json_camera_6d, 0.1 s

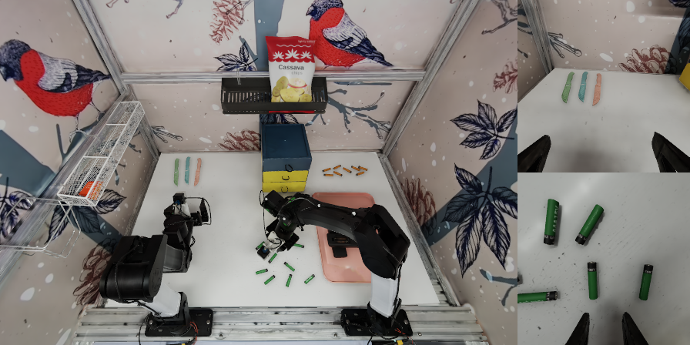R 61 265 857, -23 71 66, -73 -58 37, 32. L -260 113 897, -6 -64 77, 100 -7 2, 95. Camera 880, -1 -64 -77
{"right": {"position": [0.061, 0.265, 0.857], "rotation": [-0.649, 0.393, -0.652, -0.726, -0.578, 0.373], "gripper": 0.032}, "left": {"position": [-0.260, 0.113, 0.897], "rotation": [-0.042, -0.769, -0.638, 0.997, -0.071, 0.020], "gripper": 0.095}}

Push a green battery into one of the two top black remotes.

{"right": {"position": [0.061, 0.279, 0.855], "rotation": [-0.607, 0.430, -0.668, -0.781, -0.481, 0.400], "gripper": 0.031}, "left": {"position": [-0.260, 0.113, 0.897], "rotation": [-0.042, -0.769, -0.638, 0.997, -0.071, 0.020], "gripper": 0.095}}
